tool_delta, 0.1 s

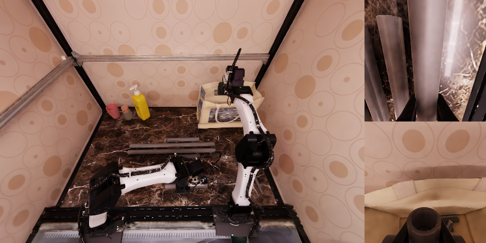R 248 482 665, 1 51 86, 100 0 -1, 33. L 12 745 189, 9 100 2, 3 2 -100, 26. Camera 795, 0 77 64, 100 -1 0

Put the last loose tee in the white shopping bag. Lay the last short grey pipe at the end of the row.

R502500501501501500467 L500500500500500500474
